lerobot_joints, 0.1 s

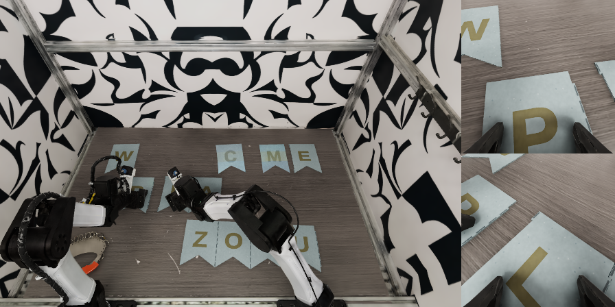R joints 50 132 81 13 8 6, 403 126 16, 62 51 -60, 63 -77 0, 77. L joints 4 101 35 27 10 9, 405 291 16, 74 -14 -65, -19 -98 0, 76. Camera -115 -61 882, 63 -1 -78, 0 -100 1
{"right_j1.pos": 49.7, "right_j2.pos": 131.7, "right_j3.pos": 81.5, "right_j4.pos": 12.7, "right_j5.pos": 8.0, "right_j6.pos": 6.1, "right_grip.pos": 82, "left_j1.pos": 3.7, "left_j2.pos": 101.3, "left_j3.pos": 34.8, "left_j4.pos": 27.2, "left_j5.pos": 9.5, "left_j6.pos": 8.9, "left_grip.pos": 81}

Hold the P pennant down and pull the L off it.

{"right_j1.pos": 50.0, "right_j2.pos": 127.8, "right_j3.pos": 81.3, "right_j4.pos": 8.6, "right_j5.pos": 8.3, "right_j6.pos": 6.2, "right_grip.pos": 82, "left_j1.pos": 3.6, "left_j2.pos": 100.7, "left_j3.pos": 34.4, "left_j4.pos": 27.1, "left_j5.pos": 9.1, "left_j6.pos": 9.2, "left_grip.pos": 82}
